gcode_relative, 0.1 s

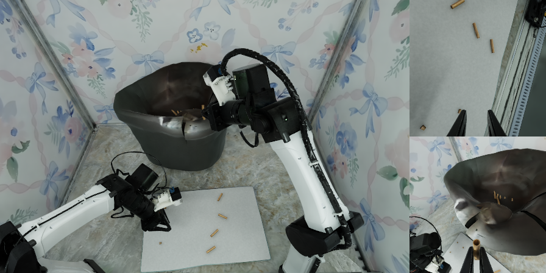R 347 -57 450, 57 65 -50, 65 -73 -20, 6. L 161 86 125, -17 -52 -84, -86 -34 38, 25. Camera -115 -73 876, 66 3 -75, 0 -100 -4

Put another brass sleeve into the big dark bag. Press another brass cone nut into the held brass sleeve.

T1 G91 G1 X13.6 Y4.6 Z-1.6 A-0.4 B-1.5 C-1.1 S0.0
T2 G91 G1 X-1.5 Y3.4 Z-4.7 A2.0 B-1.2 C-1.1 S24.8
